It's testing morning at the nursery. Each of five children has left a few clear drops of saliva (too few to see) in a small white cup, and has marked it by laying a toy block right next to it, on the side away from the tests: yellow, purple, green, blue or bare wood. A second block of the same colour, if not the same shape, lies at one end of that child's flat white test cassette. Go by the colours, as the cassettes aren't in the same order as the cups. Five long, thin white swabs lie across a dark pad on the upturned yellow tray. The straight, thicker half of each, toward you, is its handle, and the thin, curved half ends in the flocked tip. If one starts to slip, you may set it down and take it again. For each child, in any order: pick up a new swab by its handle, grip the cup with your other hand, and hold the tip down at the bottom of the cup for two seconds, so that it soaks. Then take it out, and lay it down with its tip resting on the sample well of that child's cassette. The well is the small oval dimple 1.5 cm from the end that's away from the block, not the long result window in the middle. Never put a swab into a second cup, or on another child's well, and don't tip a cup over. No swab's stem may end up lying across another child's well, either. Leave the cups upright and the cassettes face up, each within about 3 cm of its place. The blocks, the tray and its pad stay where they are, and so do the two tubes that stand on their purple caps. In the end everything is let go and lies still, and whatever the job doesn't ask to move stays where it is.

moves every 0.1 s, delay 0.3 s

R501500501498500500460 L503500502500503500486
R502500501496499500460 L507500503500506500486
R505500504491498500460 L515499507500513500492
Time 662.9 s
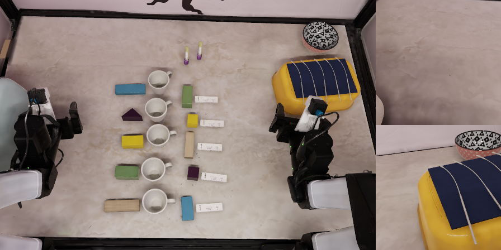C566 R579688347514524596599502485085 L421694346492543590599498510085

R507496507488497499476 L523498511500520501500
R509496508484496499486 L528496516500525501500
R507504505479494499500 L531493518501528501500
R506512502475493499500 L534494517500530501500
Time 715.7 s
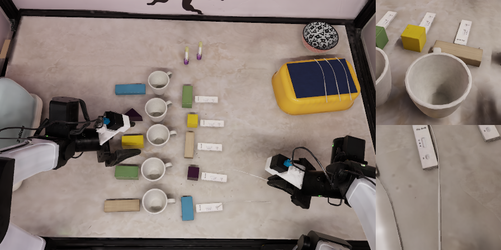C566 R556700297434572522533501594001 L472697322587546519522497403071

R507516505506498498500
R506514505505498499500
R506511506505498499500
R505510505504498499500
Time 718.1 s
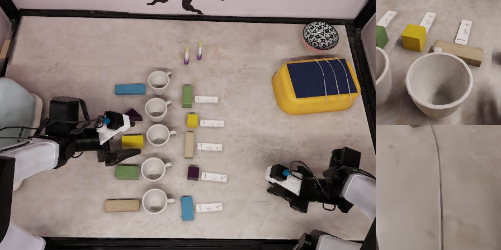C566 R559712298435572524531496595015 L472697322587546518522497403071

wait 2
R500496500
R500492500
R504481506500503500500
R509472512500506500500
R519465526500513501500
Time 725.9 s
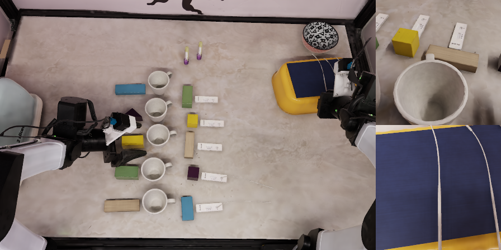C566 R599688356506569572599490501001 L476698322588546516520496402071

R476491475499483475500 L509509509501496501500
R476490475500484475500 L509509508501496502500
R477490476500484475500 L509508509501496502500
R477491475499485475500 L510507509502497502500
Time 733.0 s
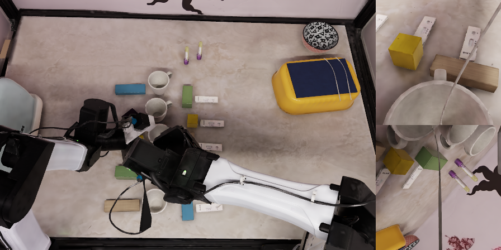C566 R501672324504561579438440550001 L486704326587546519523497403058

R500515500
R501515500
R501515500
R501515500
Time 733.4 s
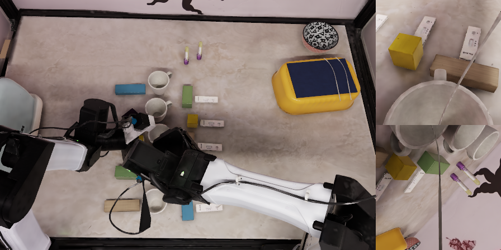C566 R501674324504561579438440550001 L486704326587546519523497403058

R500515500
R501515500
R501515500
R501515500
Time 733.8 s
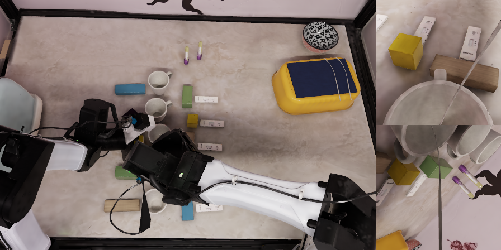C566 R500677324504561579438440550001 L486704326587546519523497403058

R501515500
R502515500
R502516500
R502515499
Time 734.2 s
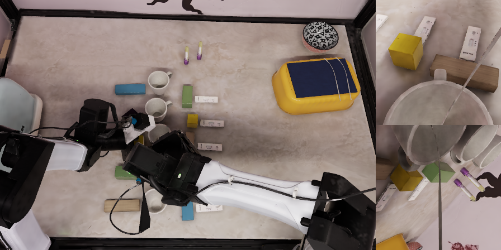C566 R500679325504561579438440550001 L486704326587546519523497403058

R502515499
R502515499
R503517499
R503519498
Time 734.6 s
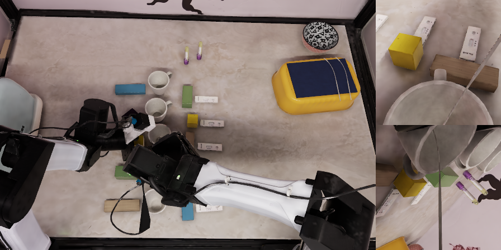C566 R500682325504561579438439550001 L486704326587546519523497403058

R500500500500500500500
R500500500
hold
hold
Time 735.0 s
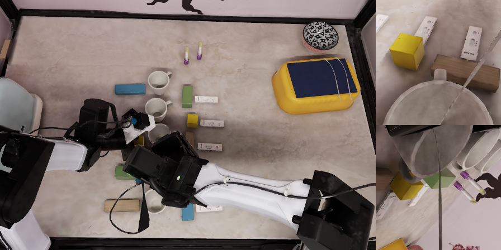C566 R499682325504559581439437549001 L486704326587546519523498403058

hold
hold
hold
hold
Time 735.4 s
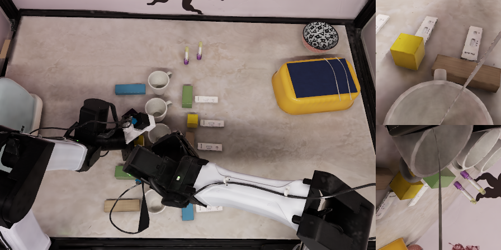C566 R499682325504559581439437549001 L486704326586546520523498403058

hold
hold
hold
hold
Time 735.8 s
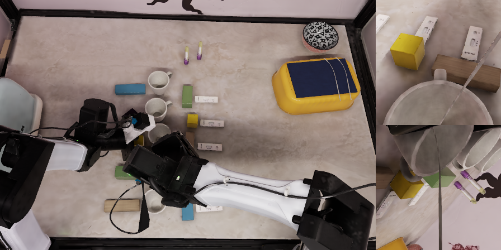C566 R499682325504559581439438549001 L486704326586546520523498403058

hold
hold
hold
hold
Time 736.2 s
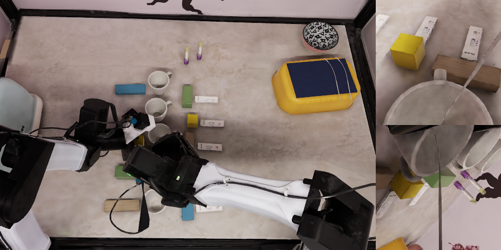C566 R499682325504559581439438549001 L486704326586546520523498403058

hold
hold
hold
hold
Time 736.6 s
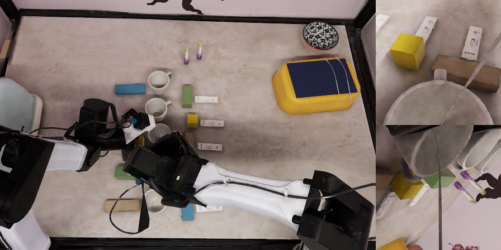C566 R499682325504559580439438549001 L486704326586546520523498403058

hold
hold
hold
hold
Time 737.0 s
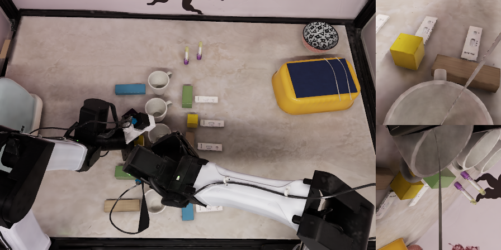C566 R499682325504559580439438549001 L486704326587546519523498403058

R501499499
R502498499
R505494497499500499500
R508490496498500498500
R511479495
R513468495
R515455496
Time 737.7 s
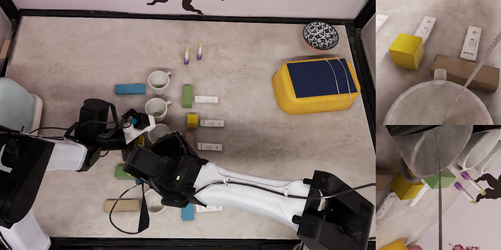C566 R499682325504560580438438549001 L486704326587546519523497403058

R514445498
R511454499
R515456500500501501500
R519458500
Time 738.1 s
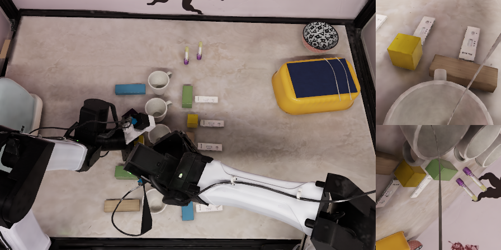C566 R501676324505562578436441550001 L486704325587546519523497403058

R526461503498504505500
R531464505497507510500
R538477507494510516500
R538488509492512520500
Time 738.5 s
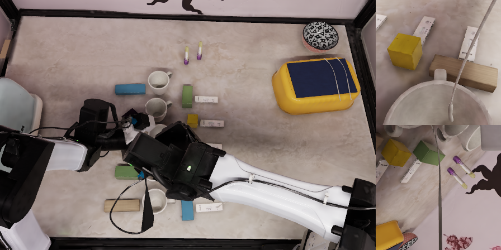C566 R503665324504563578437441551001 L486704325587546519523497403058

R537497508491513523500 L499500501500500500514
R536504505490513523500 L498499501500500500513
R531507504491512525500 L494497500500500501509
R528507504491513527500 L490496498
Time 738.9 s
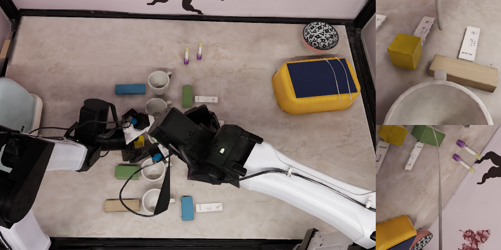C566 R515659328502569572454437562001 L486704325587546519522497403062

R525510504492513528500 L484493495
R523512505492513528500 L479492494
R520515504493513528500 L476494490497500502500
R519516504493512528500 L476497487496500502500
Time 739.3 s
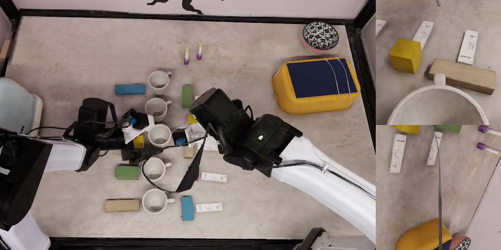C566 R526663329498577564473438573001 L485702326587545519522499402070

R516516503493512529500 L477500482495502502500
R515515503494512529500 L478502480494504502500
R512514503494512529500 L482504473494509502500
R511514503494512529500 L486506468494514502500
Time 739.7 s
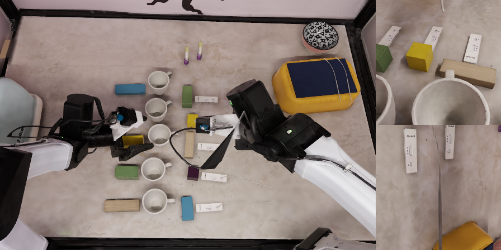C566 R538672331489582556502444583001 L478696326587544522523502403070

R509514503495512529500 L491505463495518502500
R508513502495513528500 L493503461496521501500
R507513501495512528500 L493503457496522501500
R506511502496512528500 L492505455494522501500
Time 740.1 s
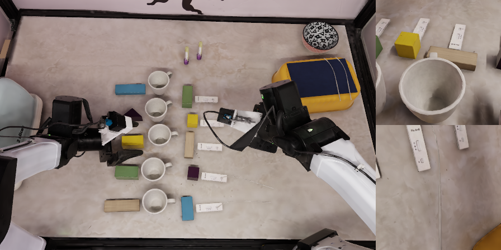C566 R544680331479584550524455586001 L473696321588545514516501401070

R501504502498508522500 L494507462492517500500
R498503501498507520500 L495508465491513500500
R497503502499507518500 L495505469491510499500
R501508500497508518500 L496503475492509499500
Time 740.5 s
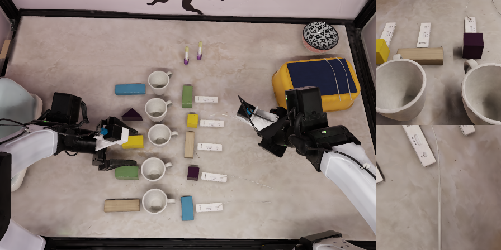C566 R550688330467582546546471584001 L471695314588547499496505400070

R501508500497506514500 L496502481492506499500
R499505501498505512500 L497501485492504499500
R498503501499504511500 L497501486491502500500
R500505500498505511500 L498501489491501500500
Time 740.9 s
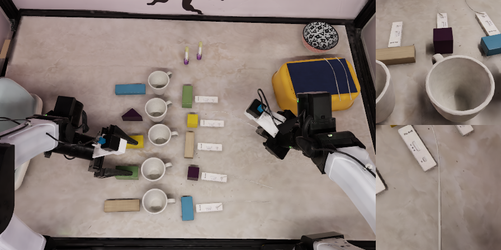C566 R551690330459579546556481581001 L470697309587547489485505401070

R502506499498505511500 L498501490491500500500
R501505499498504510500 L498502491491500500500
R500503499499504509500 L498502491491500500500
R499502499499503508500 L498501492491500500500
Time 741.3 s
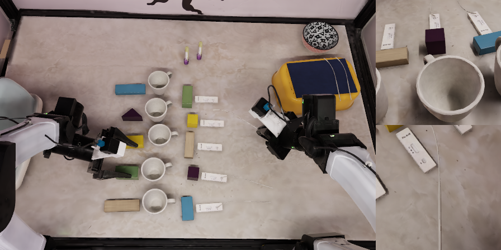C566 R551692331454576546560489579001 L470696307587547487482506402070

R498502499500503507500 L498500493493500500500
R498501499500502505500 L499499494495500500500
R498500499501501504500 L500499496497500499500
R499499499501501503500 L500500498
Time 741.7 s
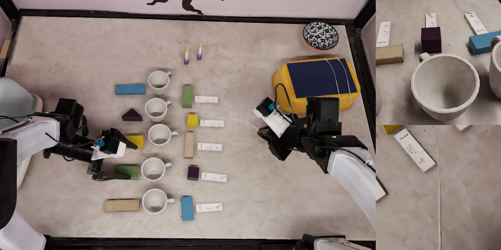C566 R552694331451574546563494577001 L469697306587547485482501402070

R499500499501501503500
hold
hold
R499498500
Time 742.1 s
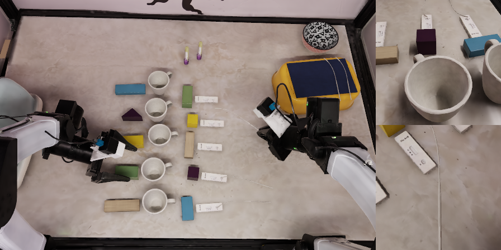C566 R552694331450574546564495577001 L469697305587546483482498402070

R499497500
R500497500
R500498500
R500498500
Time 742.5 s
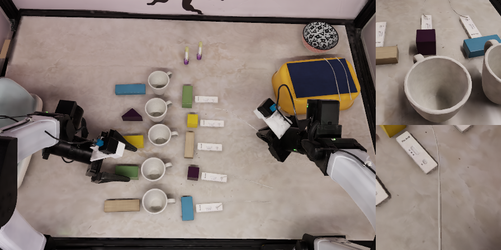C566 R552695330449573546565497576001 L469697305587546483482498402070

hold
hold
hold
hold
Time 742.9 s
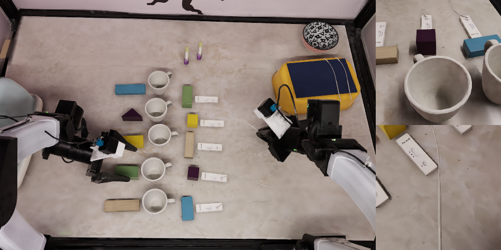C566 R551694330449572547565497576001 L469697305587546483482498402070

hold
R502507498
R504513497
R507523495
R508527495
R506526497
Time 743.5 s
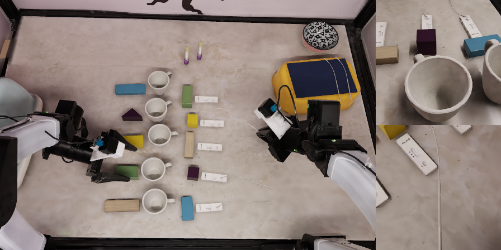C566 R552695330449572547565497576001 L469697305587546483482498402070

R504523499
R503517502503498499500
R503515502503498499500
R502514501
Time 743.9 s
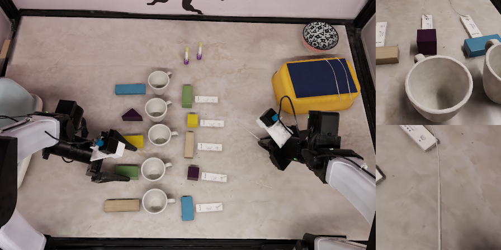C566 R554703327450573546567499575001 L469697305587546483482498402070

R502512501
R501511501
R500511501
R500512501
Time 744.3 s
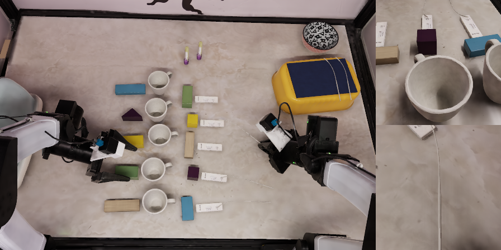C566 R555707327450572547566497575001 L469697305587546483482498402070

R500512500
R500509500
R500507500
R500505500
